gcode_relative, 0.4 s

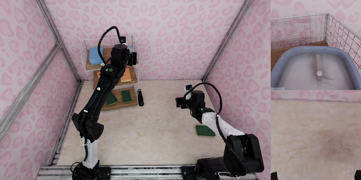R 416 -270 162, 81 7 -58, 9 -100 0, 92. L 542 111 441, 96 -10 -24, -10 -99 0, 90. Camera -113 57 894, 64 0 -77, -1 -100 -1

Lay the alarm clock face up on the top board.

T1 G91 G1 X0.0 Y0.0 Z0.0 A0.0 B0.0 C0.0 S93.2
T2 G91 G1 X-0.4 Y0.1 Z0.7 A0.0 B0.0 C0.0 S76.7
